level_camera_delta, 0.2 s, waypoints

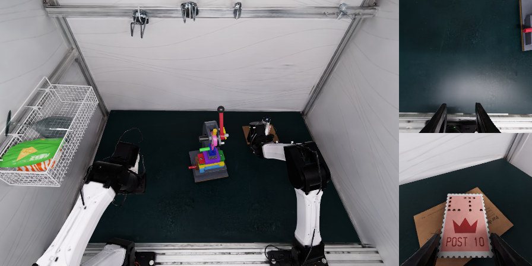R 324 823 679, 37 50 78, 91 -1 -42, 66. L -219 697 333, 0 94 34, 100 0 2, 40. Camera 877, 1 77 64, 100 -1 0

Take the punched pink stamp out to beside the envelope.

R500506509501497501498 L500500500500500500500
